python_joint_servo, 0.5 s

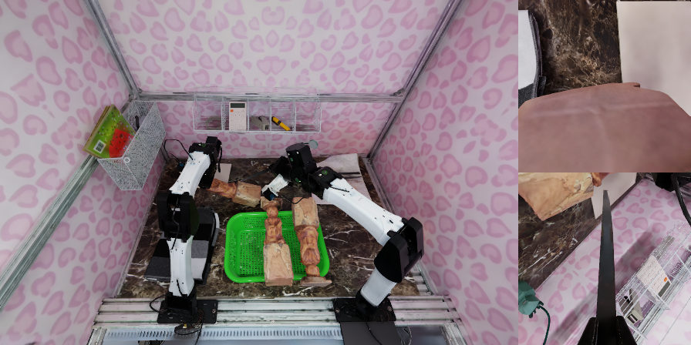R joints 36 99 93 -27 -1 -117, 417 -1 279, 67 50 -55, 13 65 75, 15. L joints -8 125 121 -75 -20 -89, 467 293 142, 21 31 -93, 97 -15 17, 53. Camera -119 52 889, 65 0 -76, -1 -100 -1
right.servo_j([0.623, 1.727, 1.627, -0.477, -0.011, -2.036])
right.gripper.move(0.015)
left.servo_j([-0.139, 2.180, 2.103, -1.310, -0.346, -1.559])
left.gripper.move(0.053)

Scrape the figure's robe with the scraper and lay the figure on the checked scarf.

right.servo_j([0.617, 1.688, 1.619, -0.501, 0.010, -2.029])
right.gripper.move(0.000)
left.servo_j([-0.146, 2.171, 2.089, -1.298, -0.345, -1.560])
left.gripper.move(0.014)
